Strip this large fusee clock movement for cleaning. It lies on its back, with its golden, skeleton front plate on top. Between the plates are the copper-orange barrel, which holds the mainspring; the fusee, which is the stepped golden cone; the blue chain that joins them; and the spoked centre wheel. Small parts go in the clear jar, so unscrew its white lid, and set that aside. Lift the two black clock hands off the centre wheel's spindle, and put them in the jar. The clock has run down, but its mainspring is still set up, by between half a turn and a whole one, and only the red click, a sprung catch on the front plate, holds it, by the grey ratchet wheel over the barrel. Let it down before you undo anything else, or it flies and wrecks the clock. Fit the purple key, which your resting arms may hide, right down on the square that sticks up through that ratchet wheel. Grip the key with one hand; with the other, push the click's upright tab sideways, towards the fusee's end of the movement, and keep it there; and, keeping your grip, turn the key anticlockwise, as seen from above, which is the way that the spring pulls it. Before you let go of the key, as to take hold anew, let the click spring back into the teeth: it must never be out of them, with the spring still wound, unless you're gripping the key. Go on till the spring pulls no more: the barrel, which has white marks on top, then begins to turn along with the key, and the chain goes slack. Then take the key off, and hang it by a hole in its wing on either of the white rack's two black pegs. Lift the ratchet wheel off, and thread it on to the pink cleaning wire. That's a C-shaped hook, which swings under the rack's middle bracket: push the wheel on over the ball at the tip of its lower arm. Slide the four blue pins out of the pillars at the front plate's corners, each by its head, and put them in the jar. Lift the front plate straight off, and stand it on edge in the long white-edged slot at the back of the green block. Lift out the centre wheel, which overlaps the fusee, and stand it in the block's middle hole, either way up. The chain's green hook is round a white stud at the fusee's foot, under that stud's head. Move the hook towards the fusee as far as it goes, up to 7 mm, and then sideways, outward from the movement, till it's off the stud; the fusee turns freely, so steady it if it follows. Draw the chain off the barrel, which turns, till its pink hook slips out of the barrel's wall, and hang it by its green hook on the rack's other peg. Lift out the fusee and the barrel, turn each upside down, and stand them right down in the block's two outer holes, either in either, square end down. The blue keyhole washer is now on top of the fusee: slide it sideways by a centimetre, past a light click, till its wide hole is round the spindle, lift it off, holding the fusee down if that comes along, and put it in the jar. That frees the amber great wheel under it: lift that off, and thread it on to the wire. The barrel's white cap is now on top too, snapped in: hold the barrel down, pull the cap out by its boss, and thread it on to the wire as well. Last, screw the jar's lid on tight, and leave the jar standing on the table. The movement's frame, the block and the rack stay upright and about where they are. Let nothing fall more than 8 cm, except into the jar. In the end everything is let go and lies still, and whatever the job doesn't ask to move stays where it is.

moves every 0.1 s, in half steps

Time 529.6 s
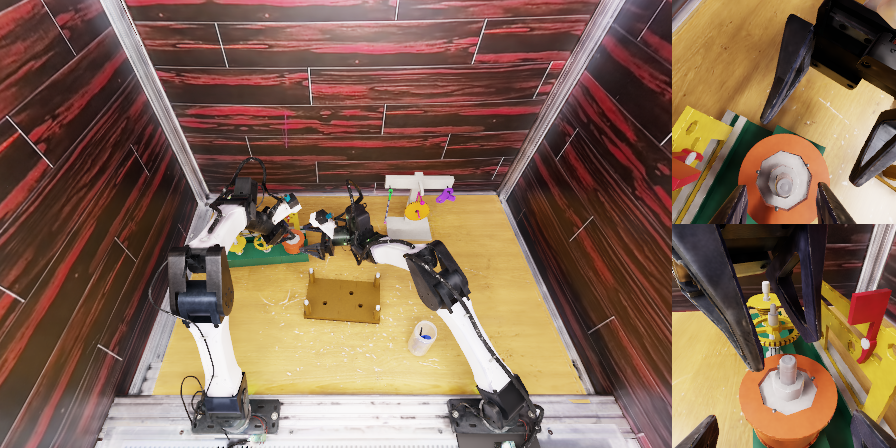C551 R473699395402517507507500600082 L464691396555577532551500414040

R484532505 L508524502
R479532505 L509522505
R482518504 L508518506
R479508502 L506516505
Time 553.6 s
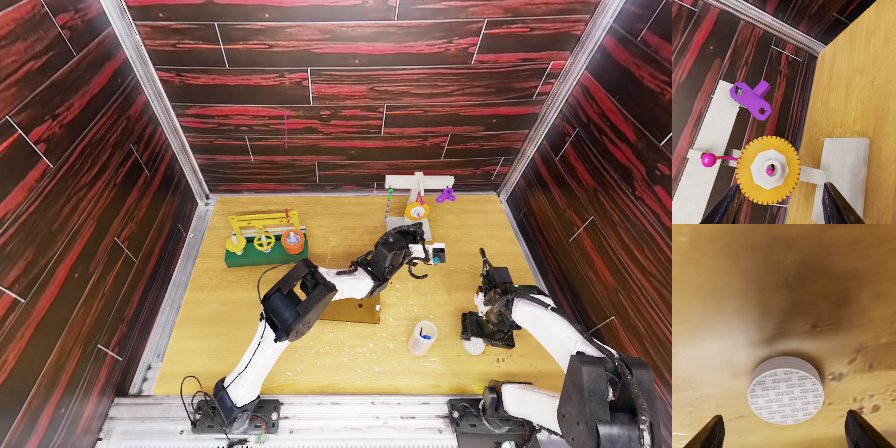C551 R593714322499600501598501480075 L561679390565513575524590464047

L475408431496492478500
L472412423493492478500
L472408418492490476500
L471408416490490475500
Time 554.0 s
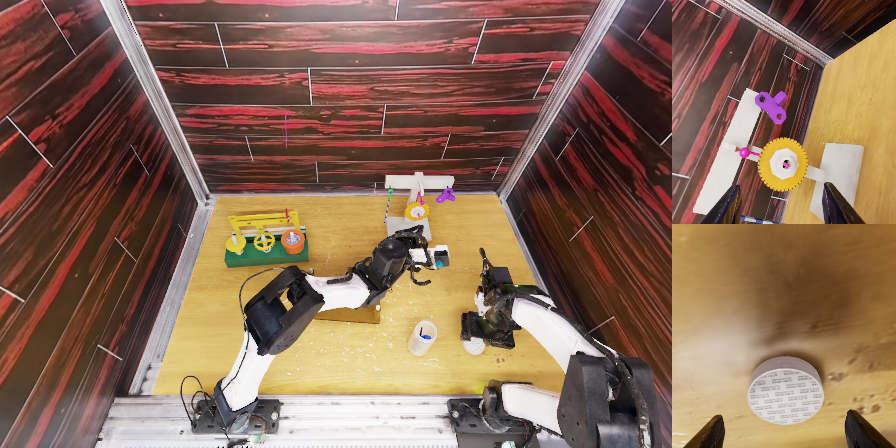C551 R593714322499600501598501480075 L559670379564510576533586461047

L467416416488490476500
L465430415485490477507
L463440414484488478507
L461446413482488477500
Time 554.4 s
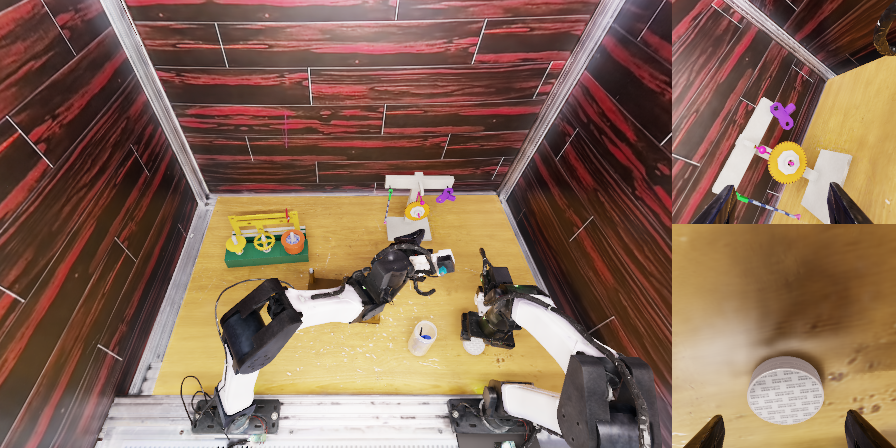C551 R593714322499600501598501480075 L556660366564508577543579456054

L462456411481488477507
L459462409481486475507
L458468411480486474500
L459480409481486472508
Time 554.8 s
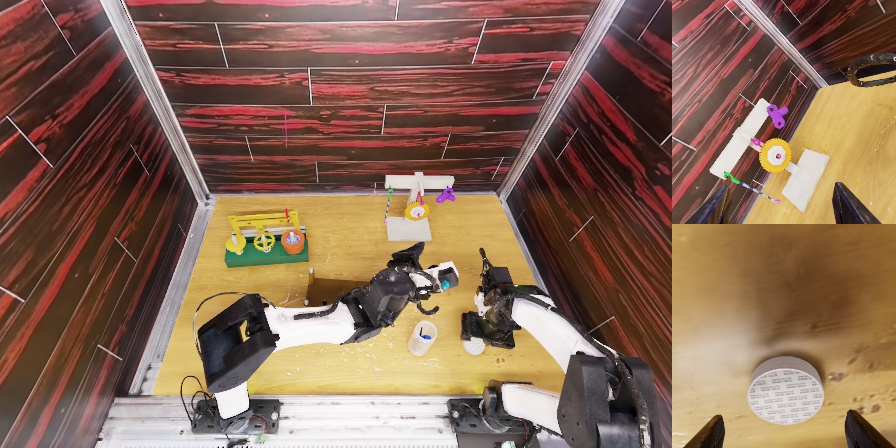C551 R593714322499600501598501480075 L554655352563508578552570451062

L460490412480484469508
L460496416480484469500
L462506420479484467506
L462512425479482462506
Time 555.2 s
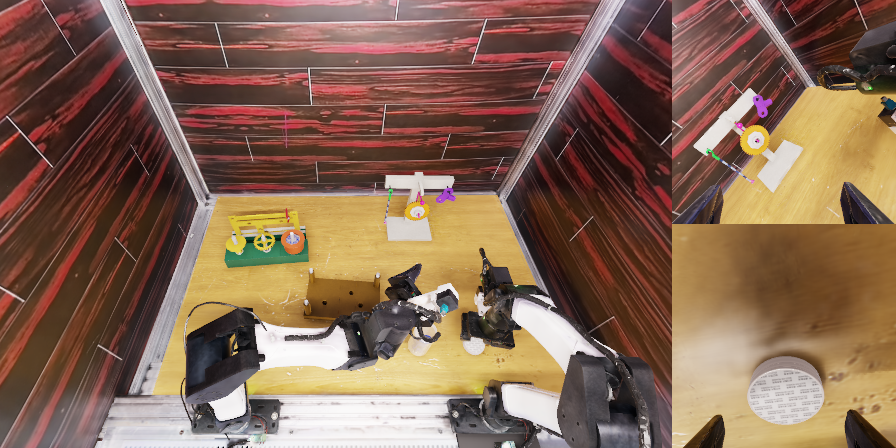C551 R593714322499600501598501481075 L552659337561510579561558446072

L461514431482482461500
L467524438483482460500
L467530445483482460500
L474538451483482460500
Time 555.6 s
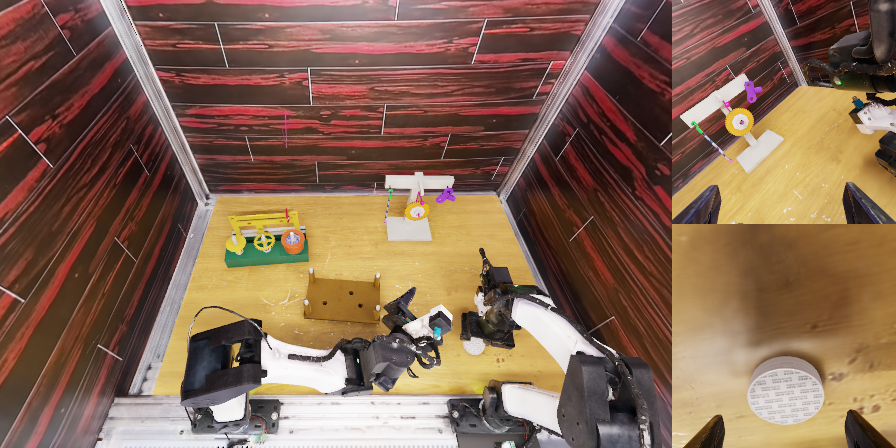C551 R593714322499600501598501481075 L550665326558509581571543444073

L478558455482484464500
L483570460483486467500
L481564468487486469500
L483562471487486469500
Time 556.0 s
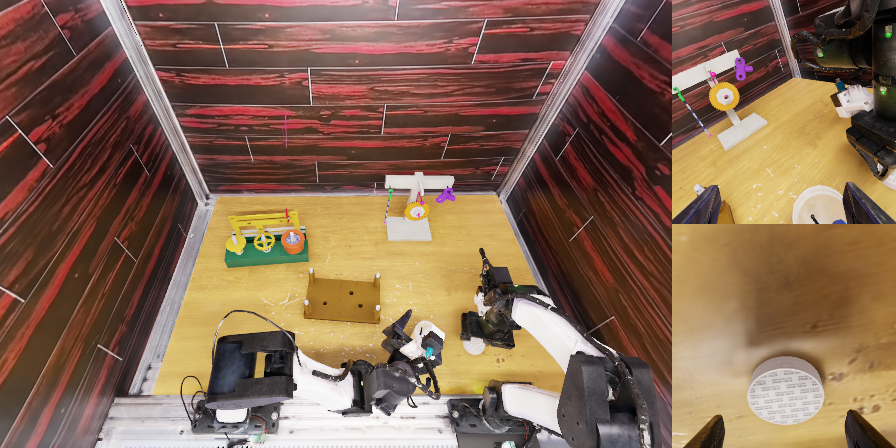C551 R593714322499600500598501481075 L550678320556509583578530444073

L487560473488488467500
L486542479490490472500
L487550482490490475500
L486554484491490473500
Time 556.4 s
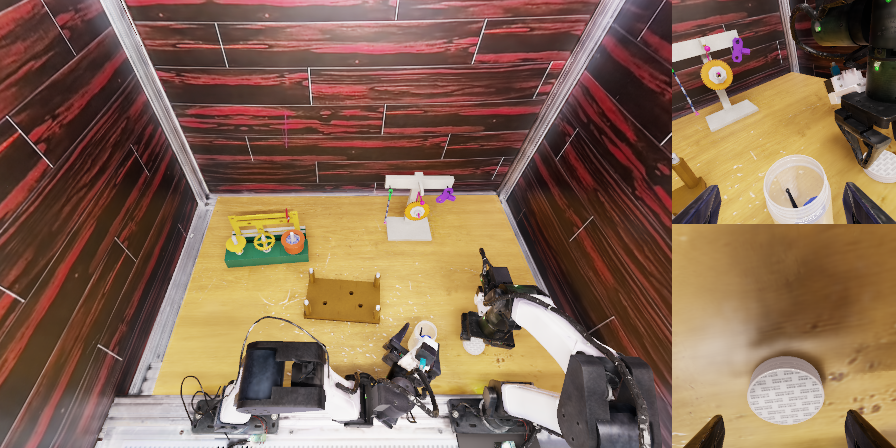C551 R593714322499600500598501481075 L551688317554507584582518446073

L487542486493492478500
L489542486494492481500
L490528488495492479500
L495532488495494479500
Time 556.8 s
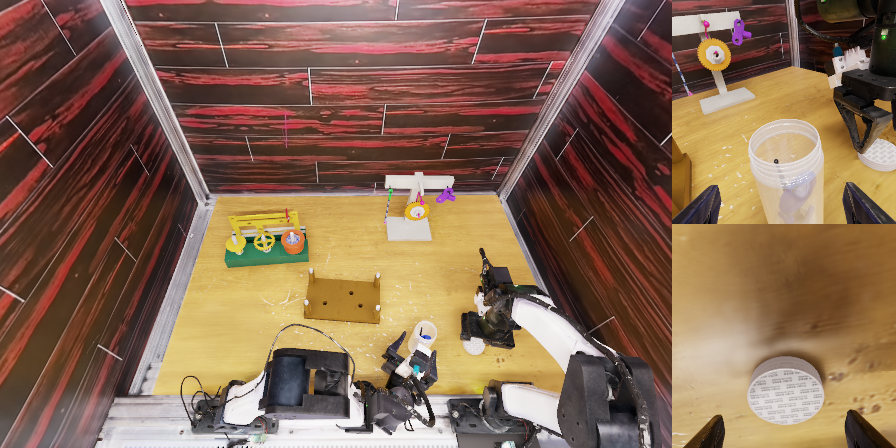C551 R593714322499600500598501481075 L551698316552507585584511447073

L495524488497496485500
L494514490496496487500
L496506491497496485500
L497510489497496487500
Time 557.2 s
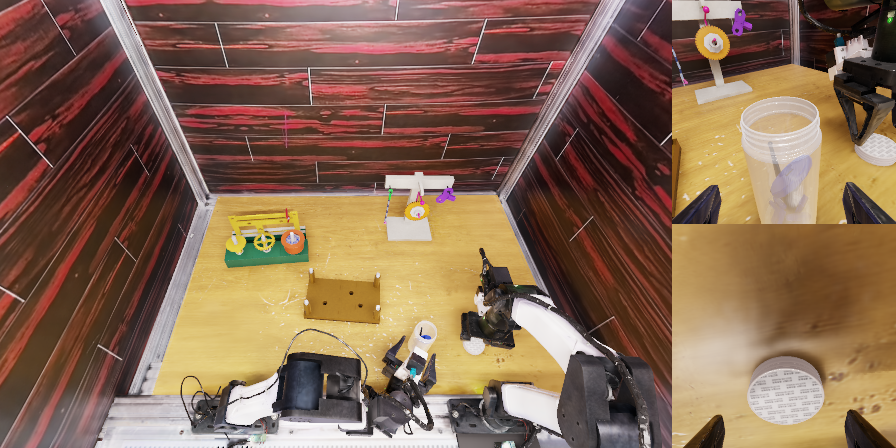C551 R593714322499600500598501481075 L551702315552506585585505448073

L494516490497496492500
L492516489498496495500
L493508492499496493500
L494508490498496495500
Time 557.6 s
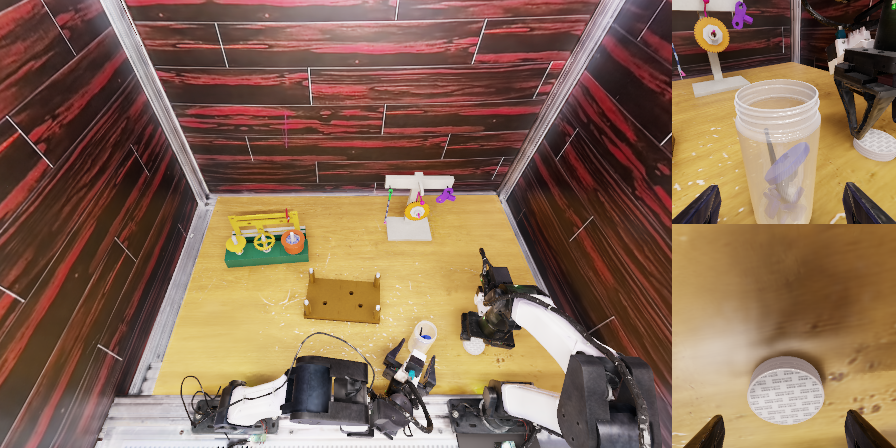C551 R593714322499600500598501481075 L552705315551505586586503448073

L493510492498496495500
L494508490
L493506492
L491502491
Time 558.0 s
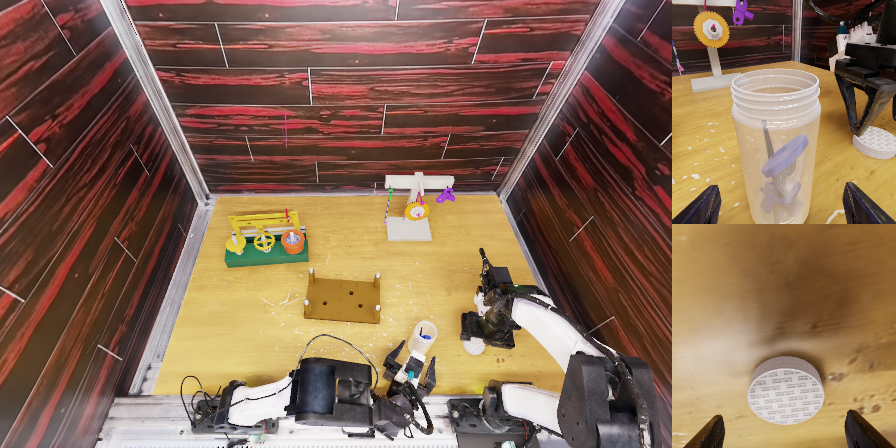C551 R593714322499600500598501481075 L552707315551505586586501449073

L490498493
L490496493
L491498491
L491498491
